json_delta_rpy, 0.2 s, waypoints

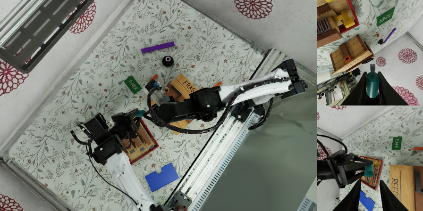R 315 26 225, 61 34 -72, -9 -87 -49, 39. L 358 58 176, 0 -80 -60, 79 -37 49, 24. Camera 219 106 985, 11 -15 -98, -81 -59 0

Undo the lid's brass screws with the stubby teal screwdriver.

{"left": {"position": {"x": 0.8, "y": -1.1, "z": 1.2}, "rotation": {"roll": -0.3, "pitch": -0.1, "yaw": -0.2}, "grip": 0.14}}
